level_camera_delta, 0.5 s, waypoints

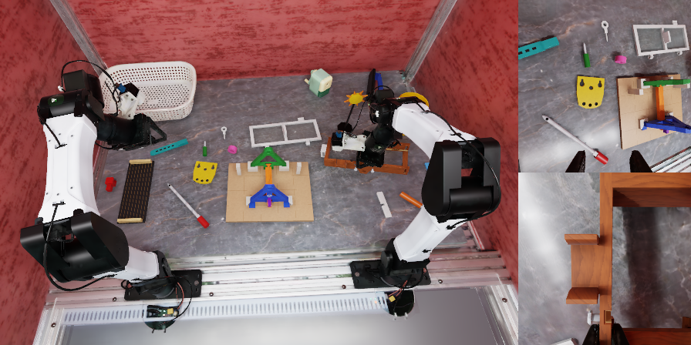R 285 759 453, -14 99 1, 27 3 96, 7. L -270 587 431, 42 82 39, 90 -43 -8, 33. Camera 831, -2 87 49, 100 2 0

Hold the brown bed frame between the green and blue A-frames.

R489503509506514503493 L500500500500500500501
